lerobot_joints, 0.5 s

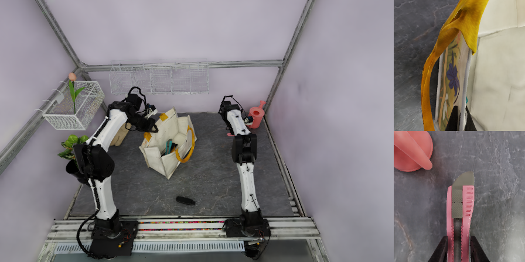R joints 5 148 140 -77 28 84, 519 -338 65, 12 -47 -87, -99 -16 -5, 27. L joints -11 119 119 -72 27 5, 439 144 190, 17 -50 -85, -37 -83 41, 5. Camera -124 -86 878, 63 1 -78, -1 -100 -2
{"right_j1.pos": 5.2, "right_j2.pos": 147.5, "right_j3.pos": 140.0, "right_j4.pos": -77.2, "right_j5.pos": 28.4, "right_j6.pos": 84.1, "right_grip.pos": 29, "left_j1.pos": -10.9, "left_j2.pos": 119.0, "left_j3.pos": 118.8, "left_j4.pos": -72.0, "left_j5.pos": 27.0, "left_j6.pos": 4.8, "left_grip.pos": 5}

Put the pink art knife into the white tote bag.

{"right_j1.pos": 5.4, "right_j2.pos": 145.2, "right_j3.pos": 141.1, "right_j4.pos": -80.1, "right_j5.pos": 29.1, "right_j6.pos": 85.7, "right_grip.pos": 0, "left_j1.pos": -10.9, "left_j2.pos": 119.0, "left_j3.pos": 118.8, "left_j4.pos": -72.0, "left_j5.pos": 27.0, "left_j6.pos": 4.8, "left_grip.pos": 0}
